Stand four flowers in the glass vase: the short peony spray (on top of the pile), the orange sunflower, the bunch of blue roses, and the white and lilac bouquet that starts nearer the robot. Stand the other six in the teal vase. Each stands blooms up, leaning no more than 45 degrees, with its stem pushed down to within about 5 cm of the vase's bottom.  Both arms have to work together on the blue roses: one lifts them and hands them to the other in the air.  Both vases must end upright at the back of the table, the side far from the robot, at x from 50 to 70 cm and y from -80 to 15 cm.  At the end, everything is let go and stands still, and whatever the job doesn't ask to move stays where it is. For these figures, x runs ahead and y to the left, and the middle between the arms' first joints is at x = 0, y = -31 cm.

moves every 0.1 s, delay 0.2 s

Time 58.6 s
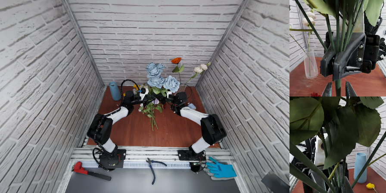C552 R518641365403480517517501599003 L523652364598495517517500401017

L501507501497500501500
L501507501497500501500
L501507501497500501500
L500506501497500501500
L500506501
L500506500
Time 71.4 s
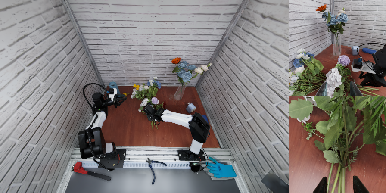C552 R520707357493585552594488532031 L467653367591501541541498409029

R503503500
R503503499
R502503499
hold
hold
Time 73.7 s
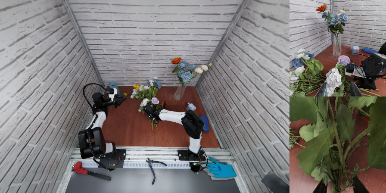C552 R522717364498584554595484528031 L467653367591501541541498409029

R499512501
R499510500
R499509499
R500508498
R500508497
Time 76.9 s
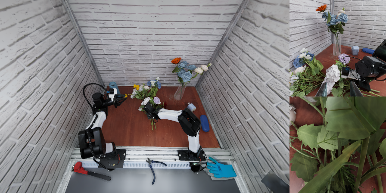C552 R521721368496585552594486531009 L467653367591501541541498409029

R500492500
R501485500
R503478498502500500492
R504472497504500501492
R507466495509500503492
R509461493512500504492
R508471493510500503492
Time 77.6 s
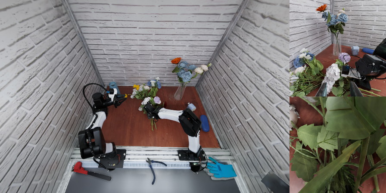C552 R521718368496585553594486530009 L467653367591501541541498409029

R503482495507499502492
R500491498505499501492
R501496497503499500492
R500495497
R499494497503499501492
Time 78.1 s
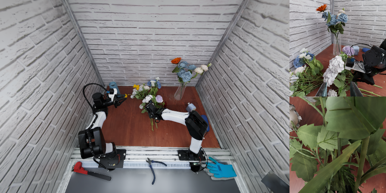C552 R523711367495580559595486528009 L467653367591501541541498409029

R499494497
R499494499
R499495501
hold
hold
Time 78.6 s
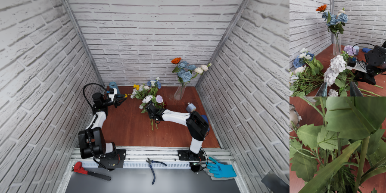C552 R523710367494579561595486528009 L467653367591501541541498409029

hold
R501502499
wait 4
R505481495507500502492
R511462490515500505492
R516445488522500507492
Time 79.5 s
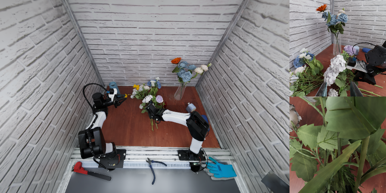C552 R523710366494579562595486528009 L467653367591501541541498409029

R516434492526501510492
R525434502526502510492
R535439507525503508492
R548443515523504507492
R557443521522505507492
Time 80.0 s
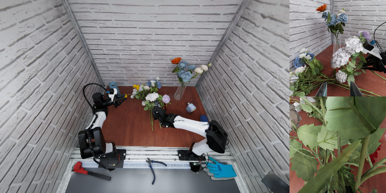C552 R531690360486559579596488526009 L467653367591501541541498409030

R562442524521505507492
R559442522521503507492
R554443520520500506492
R551445519520498506492
R550445519519496506492
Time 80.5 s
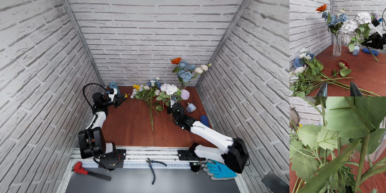C552 R559667367493534594599491511009 L467653367591501541541498409030

R548445518520495506492
R546444518520494506492
R543440518522493506492
R537440523525492507492
R530438529529493507492
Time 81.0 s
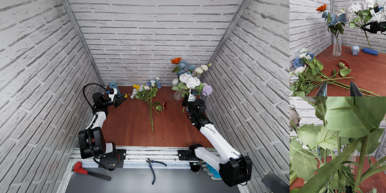C552 R588650373501513599600497499009 L467653367591501541541498409030

R519448538533494509492
R512455542536495510492
R510456544540497510492
R514453542543500511492
R515450538542502509492
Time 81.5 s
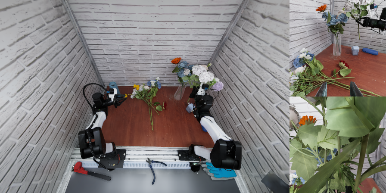C552 R603641388504487599600506497009 L467653367591501541541498409030

R517450532540503508492
R515460528531502506492
R514473529523501504492
R513488532514500502492
R513499537508499501492
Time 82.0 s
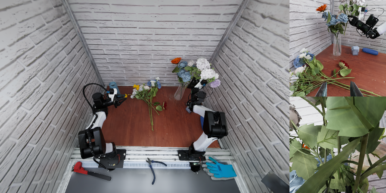C552 R607633407510453588599517498009 L467653367591501541541498409030

R509505528504499501492
R505506517
R502504507
R502502505
R502502505
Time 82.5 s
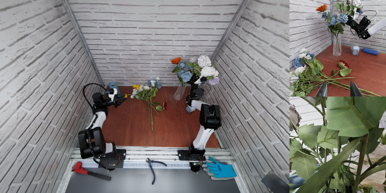C552 R610632416512446583598519498009 L467653367591501541541498409030

R501503506
R501504506
R501505505
R500504503
hold
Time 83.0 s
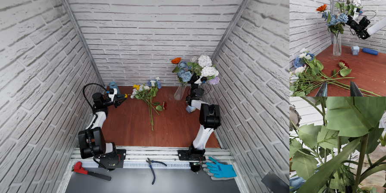C552 R611632417512445582598519498009 L467653367591501541541498409030

R498499500
R498499500
hold
hold
hold
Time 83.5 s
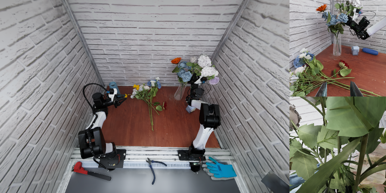C552 R611633418512445583598519499009 L467653367591501541541498409030

R503508499498501499492
R507516499497502499492
R508525500496503500492
R508534501494504501492
R505541504492505502492
R503543504492506503492
R502541503493508504492
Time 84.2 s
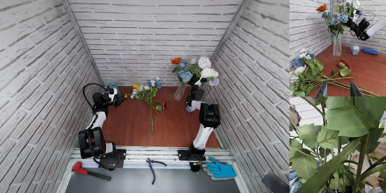C552 R613637418512446583598519498009 L467653367591501541541498409030

R500539502493509505492
R496539502493510506492
R496540502493511507492
R497539500493512507492
R497543501491512506492
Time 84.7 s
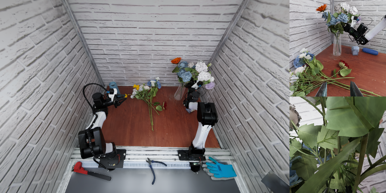C552 R613649420521452585596524489009 L467653367591501541541498409030

R493549503488512504492
R492550504487512502492
R492547503487512499492
R494541500488512497492
R495534497489512494492
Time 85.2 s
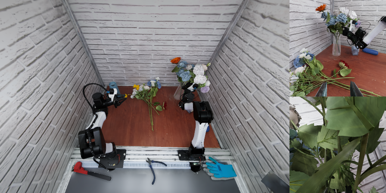C552 R610658420534457584593529478009 L467653367591501541541498409030

R495534496489512493492
R495533499488509493492
R497532501487507495492
R498532502488505496492
R498532502488504496492
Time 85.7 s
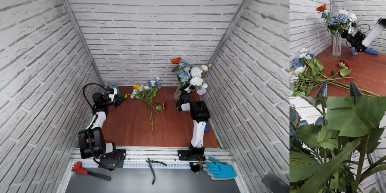C552 R608661419540457581591527469009 L467653367591501541541498409030

R498532503488504496492
R498532503488504496492
R498532503488504496492
R498531503488503496492
R499531503489502496492
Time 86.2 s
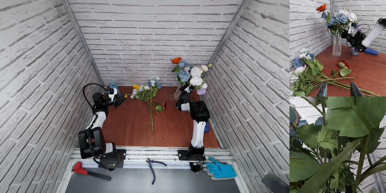C552 R608661419542457580591526467009 L467653367591501541541498409030

R499531503489501496492
R499531503489501497492
R499531503489501497492
R499530504489501497492
R499530504489501497492
R499531503489501497492
R499531503489501497492
R500500500500500500492
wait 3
R501498502498494499492
R502496504497489497492
R503495505497485495492
R501492506497482494492
R500491507497480493492
